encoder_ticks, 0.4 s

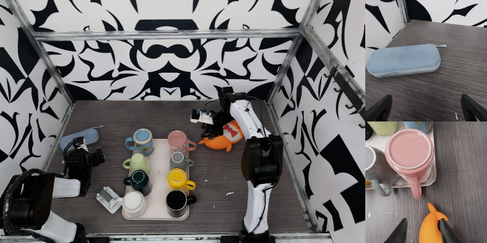R joints 8 119 109 -71 -32 -78, 421 -162 147, 6 54 -84, 100 -6 4, 45. L joints 3 91 20 46 -14 -4, 375 358 65, 87 26 -42, 27 -96 -2, 94. Camera -118 -64 897, 62 -1 -78, -1 -100 0
2135,3404,3288,1237,1688,1164,45,2080,3079,2281,2572,1893,1999,94

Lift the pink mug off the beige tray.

2140,3415,3302,1197,1663,1154,44,2080,3079,2281,2572,1893,1999,94
